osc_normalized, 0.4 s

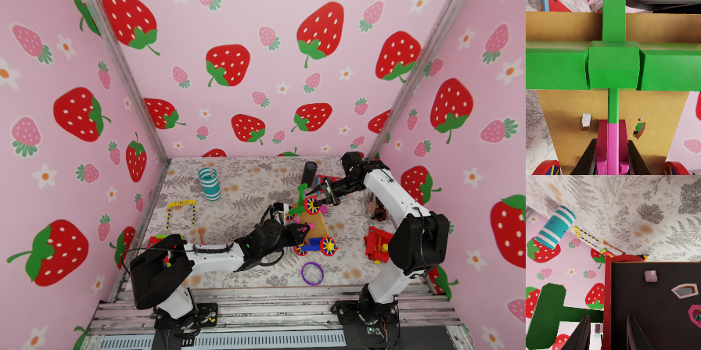R 324 -131 222, 2 81 -58, -81 -33 -48, 32. L 224 -97 180, 47 -84 -26, -32 -43 84, 24. Camera -132 66 863, 67 -2 -74, -2 -100 1

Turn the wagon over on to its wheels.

[-0.005, 0.048, -0.040, -0.003, 0.004, 0.005, 0.35, -0.001, 0.000, 0.000, 0.000, 0.000, 0.000, 1.00]
